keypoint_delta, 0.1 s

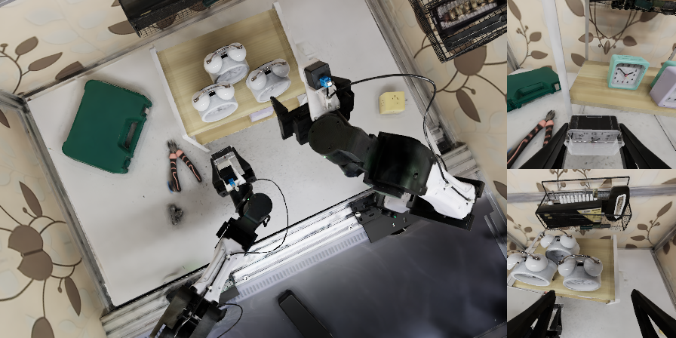R 87 657 179, -43 51 74, 88 7 46, 94. L -72 948 82, -43 21 88, 89 -5 45, 59. Camera 1104, 0 100 5, 100 0 0

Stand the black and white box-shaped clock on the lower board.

R496507502498511491504509498 L510466499474504485546496526
